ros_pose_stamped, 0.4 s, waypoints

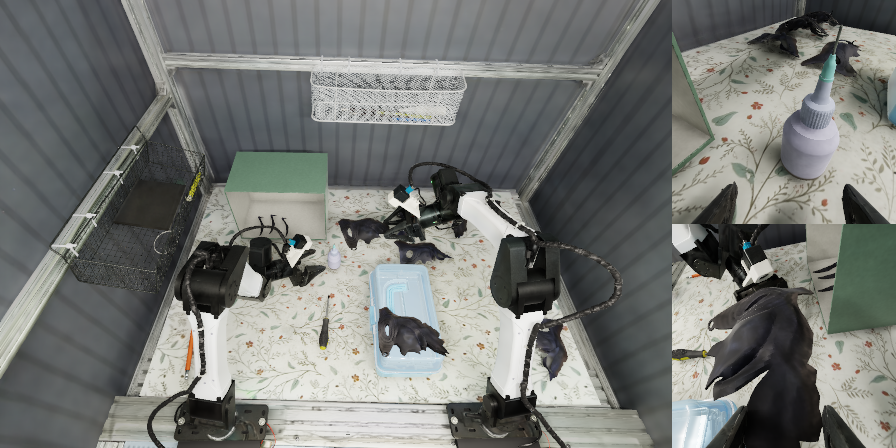R 432 -95 173, 2 88 -48, 98 -10 -14, 45. L 416 108 38, 43 -86 -29, -88 -46 7, 65. Camera -114 58 877, 62 -1 -78, -1 -100 1
right_pose: {position: {x: 0.4321, y: -0.0953, z: 0.1730}, orientation: {x: -0.662, y: -0.551, z: -0.332, w: 0.385}}
right_gripper: {position: 0.0455}
left_pose: {position: {x: 0.4155, y: 0.1080, z: 0.0379}, orientation: {x: 0.696, y: -0.398, z: 0.496, w: 0.332}}
left_gripper: {position: 0.0649}

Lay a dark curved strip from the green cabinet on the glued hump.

right_gripper: {position: 0.0346}
left_pose: {position: {x: 0.4428, y: 0.1546, z: 0.0360}, orientation: {x: 0.838, y: -0.216, z: 0.454, w: 0.211}}
left_gripper: {position: 0.0597}
